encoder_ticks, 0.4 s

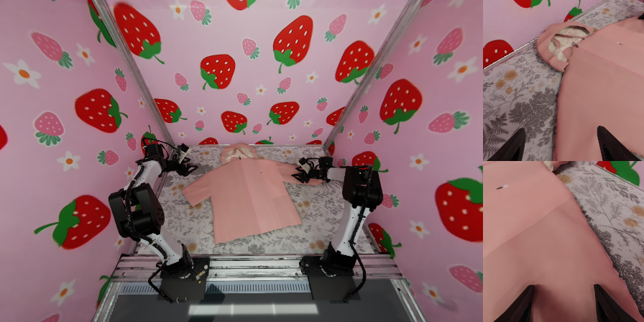R joints -12 128 76 -7 -50 -54, 487 -287 24, 49 67 -55, 81 -58 1, 61. L joints 19 105 81 -36 47 50, 445 331 178, 56 -59 -59, -71 -70 3, 73. Camera -52 63 799, 64 0 -77, -1 -100 0
1906,3503,2908,1964,1480,1436,61,2264,3246,2974,1636,2587,2621,73

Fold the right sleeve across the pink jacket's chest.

1906,3509,2907,1943,1496,1444,50,2264,3246,2974,1636,2587,2621,74
